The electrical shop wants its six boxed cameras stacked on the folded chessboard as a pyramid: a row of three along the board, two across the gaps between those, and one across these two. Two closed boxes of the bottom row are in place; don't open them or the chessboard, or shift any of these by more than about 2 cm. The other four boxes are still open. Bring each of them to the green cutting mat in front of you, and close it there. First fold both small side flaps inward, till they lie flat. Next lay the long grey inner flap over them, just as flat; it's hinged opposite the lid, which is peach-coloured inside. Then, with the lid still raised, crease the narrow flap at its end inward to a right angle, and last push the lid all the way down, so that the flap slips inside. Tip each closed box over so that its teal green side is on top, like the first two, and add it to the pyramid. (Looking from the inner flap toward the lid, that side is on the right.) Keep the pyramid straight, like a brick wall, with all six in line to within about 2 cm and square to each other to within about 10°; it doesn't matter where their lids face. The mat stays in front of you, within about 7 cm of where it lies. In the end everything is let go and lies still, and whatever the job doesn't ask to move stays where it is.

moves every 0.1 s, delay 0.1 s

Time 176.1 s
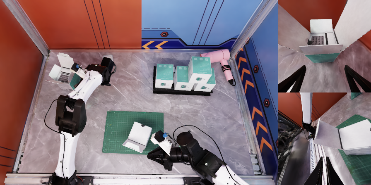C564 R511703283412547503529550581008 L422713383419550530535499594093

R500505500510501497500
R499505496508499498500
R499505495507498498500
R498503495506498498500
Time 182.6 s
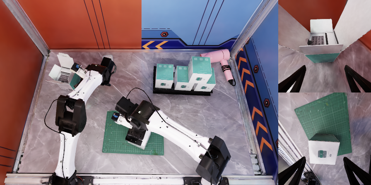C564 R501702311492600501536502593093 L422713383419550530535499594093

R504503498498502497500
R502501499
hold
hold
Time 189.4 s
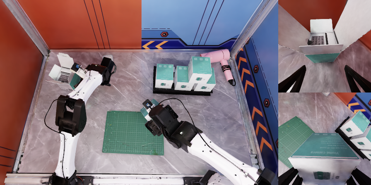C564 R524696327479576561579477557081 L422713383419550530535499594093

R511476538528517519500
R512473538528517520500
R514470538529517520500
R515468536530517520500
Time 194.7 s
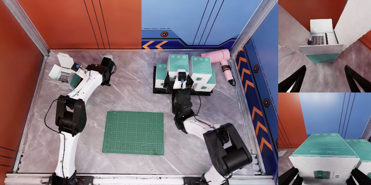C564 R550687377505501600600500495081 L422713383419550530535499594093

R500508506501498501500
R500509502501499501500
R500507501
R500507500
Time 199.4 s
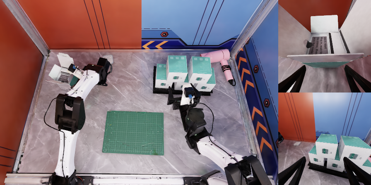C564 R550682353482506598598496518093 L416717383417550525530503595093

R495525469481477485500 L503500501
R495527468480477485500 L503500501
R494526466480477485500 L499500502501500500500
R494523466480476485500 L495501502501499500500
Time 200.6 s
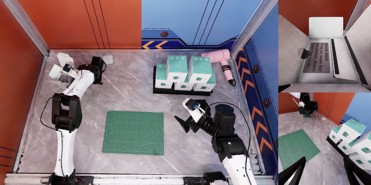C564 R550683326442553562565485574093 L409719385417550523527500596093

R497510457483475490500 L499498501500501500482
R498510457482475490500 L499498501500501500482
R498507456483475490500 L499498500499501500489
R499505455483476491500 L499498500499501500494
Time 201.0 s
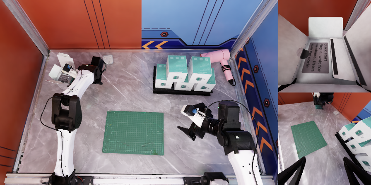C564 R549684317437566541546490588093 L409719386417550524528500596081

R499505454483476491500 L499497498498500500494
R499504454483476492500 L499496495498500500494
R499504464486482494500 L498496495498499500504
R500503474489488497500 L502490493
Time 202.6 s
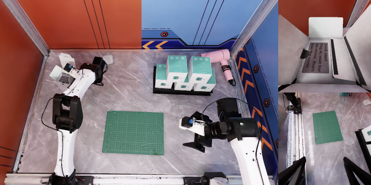C564 R548685304438577511521503598093 L411718383417552521529508595081

L502468504508499501500
L502469505508499501500
L502470505509499501500
L502472504508499501500
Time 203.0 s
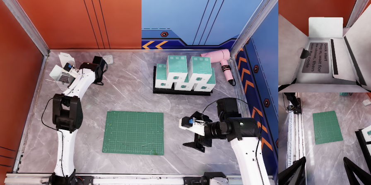C564 R548685304438577511521503598093 L412715383418553521529506596081

L501478502507499501500
L499486501504499502500
L497495500
L497502500
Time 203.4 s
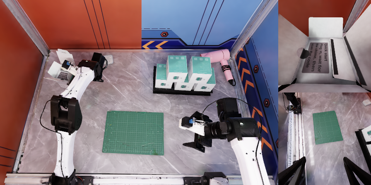C564 R548685304438577511521503598093 L413709384418552524528499596081

L498504500
L498504501
L499505501
L499506501
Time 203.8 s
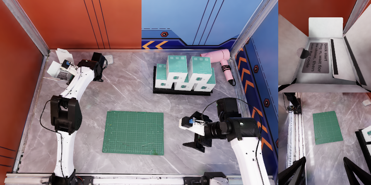C564 R548685304437577511521503598093 L413708384417550524528499596081

L500507500
L500507500
L500507500
L500507500
L507507504499507500500
L513507508500514499500
L518501511503518499500
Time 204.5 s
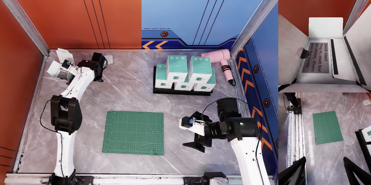C564 R548685304437577511521503598093 L413713384417550525531503595081

L523482517508521497500
L529465516512524495500
L532459508511527495500
L534464500509530495500
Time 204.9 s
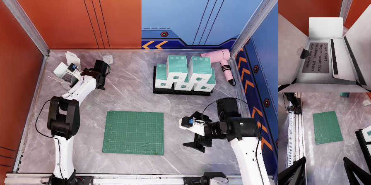C564 R548685304437577511521503598093 L418713382423549540549506587081

L536470498507531495500
L537474499507532495500
L538475500507532495500
L539474501508533495500
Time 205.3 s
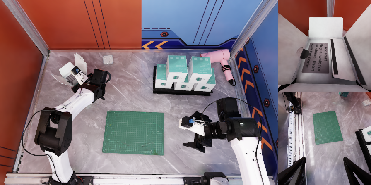C564 R548685304437577511521503598093 L426710375436551557570509571081

L540472501508533494500
L541471500509534493500
L542471499509534493500
L542472498510534493500
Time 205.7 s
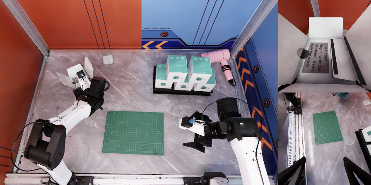C564 R548685304437577511521503598093 L433709369453553571586510550081

L543473497510535493500
L542474496510535492500
L542473495510535492500
L539471495511535491500
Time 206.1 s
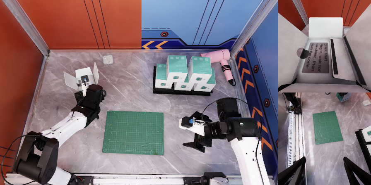C564 R548685304437577511521503598093 L439709363474556578596510526081

L537470495511535491500
L539471493512536491500
L539470492512536491500
L541471489512536491500
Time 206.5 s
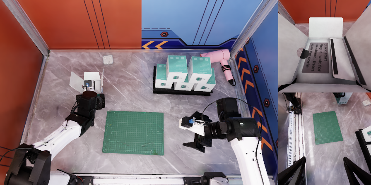C564 R548685304437577511521503598093 L445709357496559581600507500081

L542470488513537490500
L542468487514538490500
L541468486514538490500
L542469484514538490500
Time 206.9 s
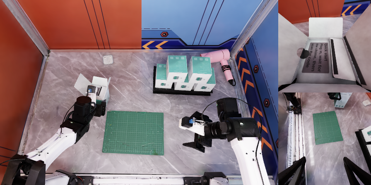C564 R548685304437577511521503598093 L450710350519560577596503474081

L543470481513539490500
L543470479513539490500
L542469478514540491500
L541470476514540491500
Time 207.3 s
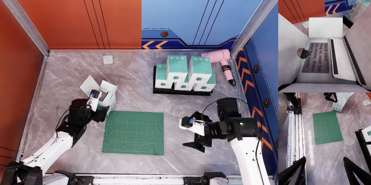C564 R548685304437577511521503598093 L457710344541559570586500450081

L541471474514540491500
L541471475514539491500
L541471476514539490500
L543471474514540490500
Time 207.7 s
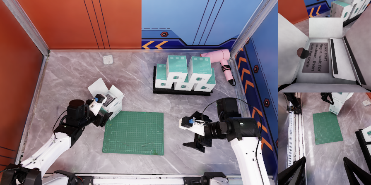C564 R548685304437577511521503598093 L463709338559557557570500428081

L545471472514541490500
L545471471514541490500
L545471470514541489500
L544471469514540489500
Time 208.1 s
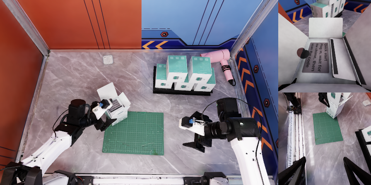C564 R548685304437577511521503598093 L470709332572556541548502412081

L542472469513540488500
L540472468513540488500
L539472468512539487500
L538473466511539487500
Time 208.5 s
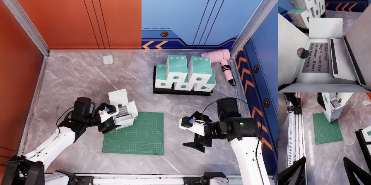C564 R548685304437577511521503598093 L479709325581555519519507402081

L537474465510539486500
L538473470509536486500
L538472475508533485500
L531472480506525485500
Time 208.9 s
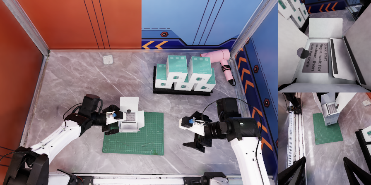C564 R548685304437577511521503598093 L486708321583556502495511401081

L526477479502519485500
L522482478499514486500
L522485478497512486500
L521486480497511486500
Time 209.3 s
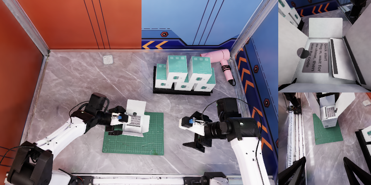C564 R548685304437577511521503598093 L490709318582557496486512402081

L519486483497510486500
L517487484497509487500
L517488484496509487500
L517488483496508488500
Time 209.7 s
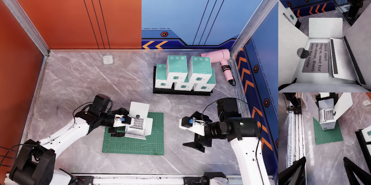C564 R548685304437577511521503598093 L493710316582557493484511402081

L516489484496508488500
L513487486497508487500
L511485488497507487500
L510484488498507487500
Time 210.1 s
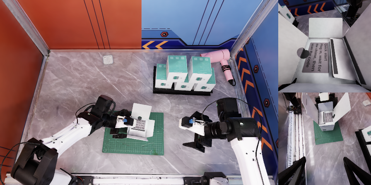C564 R548685304437577511521503598093 L494711315581557491483509402081

L510483488498507487500
L510483488498507487500
L510483488498508486500
L510482488498508487500
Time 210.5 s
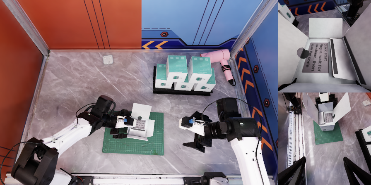C564 R548685304437577511521503598093 L494712315582557492484509402081

L510482488498508487500
L509483489498507489500
L507486489497506491500
L505488490497505493500
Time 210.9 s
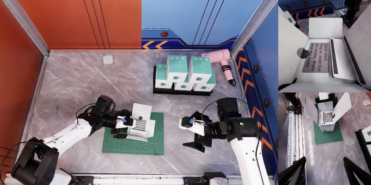C564 R548685304437577511521503598093 L496710314585552490482510402081

L503490492498504494500
L502493494498503496500
L501495496499502498500
L500497498
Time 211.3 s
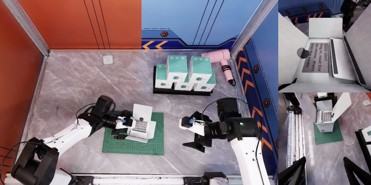C564 R548685304437577511521503598093 L497708312587547485479509403081

hold
hold
L500511502497500502500
L502523505493500504500
L502526505492500505500
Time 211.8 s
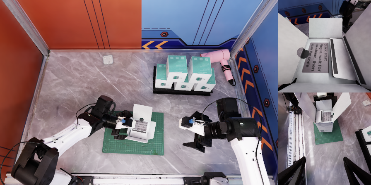C564 R548685304437577511521503598093 L497708312587547484478507403081

L502527505492500505500
L501517504496500503500
L501510505498500502500
L500509503498500502514
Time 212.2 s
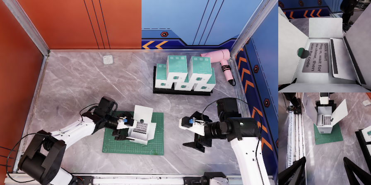C564 R548685304437577511521503598093 L497714312585549481478500402081

L499511501497500502513
L488510503497496503509
L478511506498492503500
L478512505498492504500
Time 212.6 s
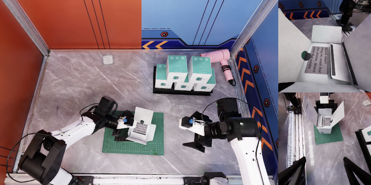C564 R548685304437577511521503598093 L496714312586548481479499402093

L477507504500492504500
L480503504501492503500
L479504504501492504500
L479506504500492504500
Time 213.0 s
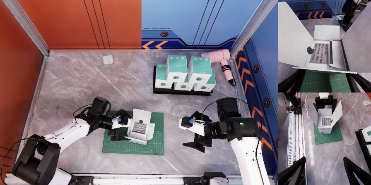C564 R548685304437577511521503598093 L490711313588546488485502401093

L482508504499493505500
L484511502498493505500
L485511501498494505500
L484511501498494505500
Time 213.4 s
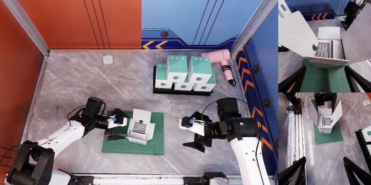C564 R548685304437577511521503598093 L487709314589545492489505401093

L484510502498493505500
L486512501498494505500
L489514500497495505500
L492515501496496506500
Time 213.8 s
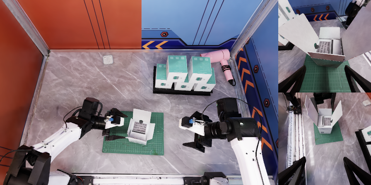C564 R548685304437577511521503598093 L485708315589544495492507401093

L493515501496496506500
L493515501496496506500
L493515501496496506500
L493515501496496506500
L494514501497497505500
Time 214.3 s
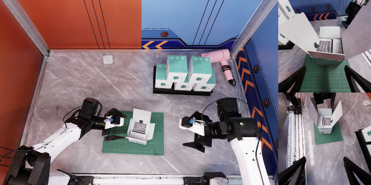C564 R548685304437577511521503598093 L485709315589546496493506400093

L496511501497498504500
L497508500498499502500
L499505500
L500502500
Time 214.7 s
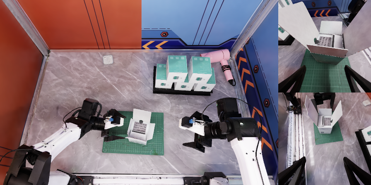C564 R548685304437577511521503598093 L483711315587549497495503400093

hold
hold
hold
hold
R487503508500504497467 L491497503500497500500
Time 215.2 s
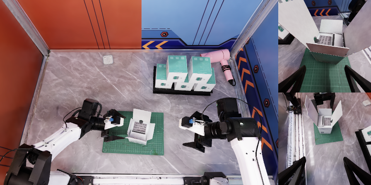C564 R548685304437577511521503598093 L483712315587549497495503400093

R475506516500508494467 L482495506500493500500
R470508521500511493481 L477494506500491500500
R469510522500512492465 L475490505500490499500
R468513521499511491465 L475486505501489499500
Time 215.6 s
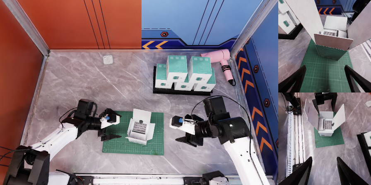C564 R539685306441580511522503598045 L477712317587550504504501400093

R469513518499509492481 L477487505501490499500
R468511518500508492480 L476488505500490499500
R468507519502507492481 L477489504499490500500
R467504519503506493491 L477490504499490500500
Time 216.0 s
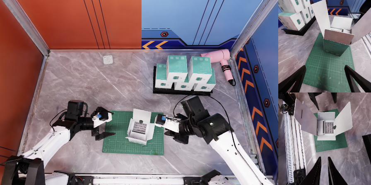C564 R527690307448585507523506597005 L469710320586549515516501401093

R479502517504506495500 L486491500500494500500
R484502515504505496500 L489493500500495500500
R485501512504504497500 L490494500500495500500
R482501511503501497500 L489494501500495500500
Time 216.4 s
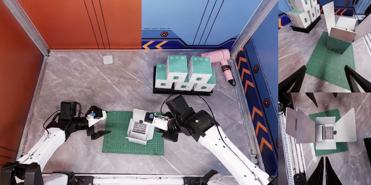C564 R520692309452588507524506597005 L464708321585549520523500403093

R483501510503501498500 L490493501500495500500
R486500510503501498500 L492493501501496500500
R488500509504501499500 L493493500501497500500
R489500508504501499500 L493493500501497500500
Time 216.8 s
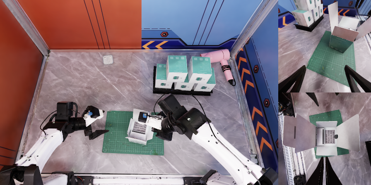C564 R516693309454588505523506597005 L461708322584550523527499404093

R489500508503501499500 L494494500501497500500
R488500509503501499500 L494494501501497500500
R490499509503501499500 L495494500
R493500508504501499500 L497494500
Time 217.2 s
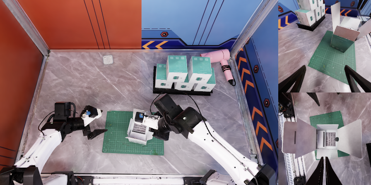C564 R513693310454589504522507597005 L460707323583550525530498405093

R496499507504502499500 L499494499
R497499507504502499500 L500494499
R497498508504502500500 L500493499
R497498508504501500500 L500494499
